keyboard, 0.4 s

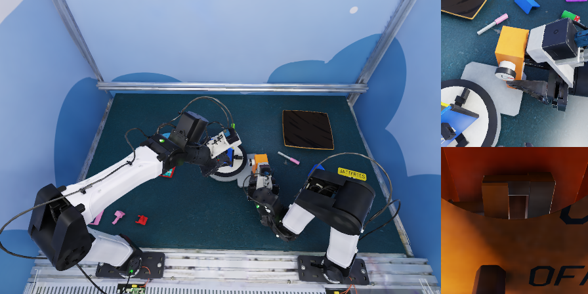R 133 781 419, -7 27 96, 100 -2 8, 39. L 17 639 389, 71 67 22, 30 0 -96, 10. Camera 847, 0 82 57, 100 0 0

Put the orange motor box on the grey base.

R> f5 x13
